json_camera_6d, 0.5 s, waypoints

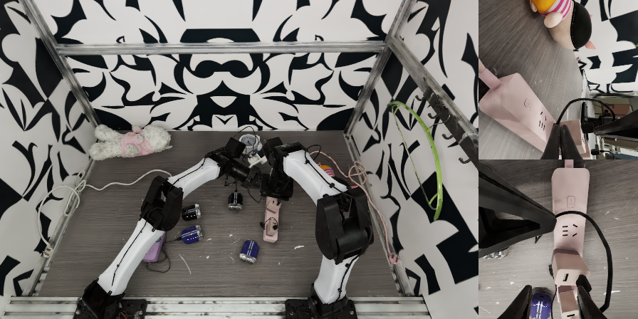R 111 130 899, -10 59 80, 98 18 -1, 47. L 104 100 969, 88 47 6, 21 -26 -94, 0. Camera 891, 0 -63 -78
{"right": {"position": [0.111, 0.130, 0.899], "rotation": [0.154, -0.787, 0.598, 0.983, 0.181, -0.015], "gripper": 0.047}, "left": {"position": [0.104, 0.100, 0.969], "rotation": [0.431, -0.841, 0.327, 0.205, -0.262, -0.943], "gripper": 0.000}}

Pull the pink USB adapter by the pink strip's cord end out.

{"right": {"position": [0.106, 0.127, 0.897], "rotation": [0.148, -0.784, 0.603, 0.984, 0.175, -0.015], "gripper": 0.045}, "left": {"position": [0.103, 0.101, 0.969], "rotation": [0.430, -0.841, 0.327, 0.209, -0.259, -0.943], "gripper": 0.000}}
